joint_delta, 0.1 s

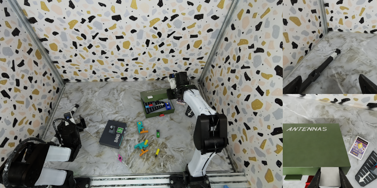R joints 4 103 84 -35 -5 -7, 468 -261 176, 58 12 -80, 20 -98 0, 28. L joints -7 83 8 60 -32 0, 327 354 120, 88 42 -22, 41 -91 -11, 93. Camera -119 -55 884, 64 -2 -77, -3 -100 0

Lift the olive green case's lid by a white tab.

R507570609570494520497
